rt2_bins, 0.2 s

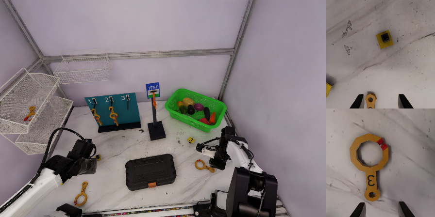R 202 -341 61, 14 11 -98, 85 -52 6, 38. L 218 272 110, 44 15 -88, -2 -98 -18, 37. Camera -126 -65 822, 69 -5 -72, -8 -100 -1

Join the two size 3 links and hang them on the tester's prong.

0 127 128 128 128 128 128 149 112 135 120 122 147 131 150
